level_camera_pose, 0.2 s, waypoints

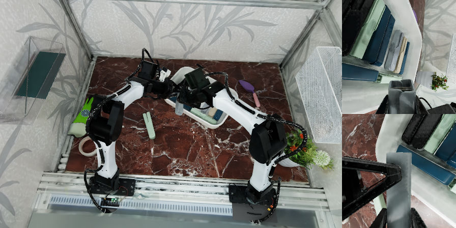R 56 804 508, -43 82 36, 87 49 -7, 26. L 42 814 558, 86 49 12, 50 -87 -2, 28. Camera 950, 1 88 47, 100 -1 0
R514701377457582536587549493026 L511703390586549512550413498028

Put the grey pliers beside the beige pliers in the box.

R514702376456582536586550492014 L511703389586550512550414498017
